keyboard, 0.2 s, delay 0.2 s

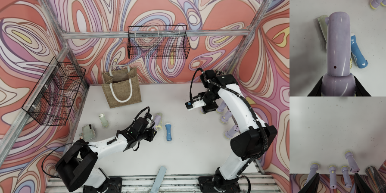R 310 654 438, 1 99 13, -20 -13 97, 59. L 26 794 366, 54 70 48, 83 -31 -47, 45. Camera 882, -2 78 63, 100 2 0

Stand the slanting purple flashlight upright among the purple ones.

R> a26 r5 w2 i2 q7 j4 L> d20 r12 w9 i3 e8 l4 x45
